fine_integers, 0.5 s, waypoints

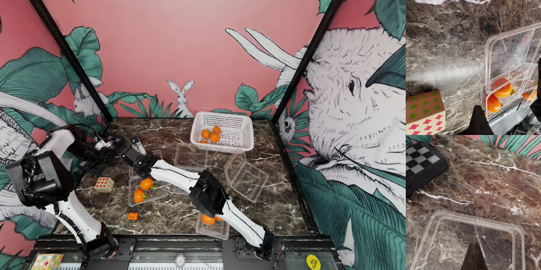R 373 232 110, 70 34 -63, 45 -89 1, 0. L 324 368 112, 1 -51 -86, 17 -85 51, 0. Camera -52 -59 798, 64 -1 -77, 0 -100 1
37332,23179,11038,-26054,-6269,-12477,0,32437,36766,11233,25942,2221,-441,0

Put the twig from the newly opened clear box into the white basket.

32560,20700,11432,-27066,-5554,-10009,0,32437,36766,11233,25942,2221,-441,0
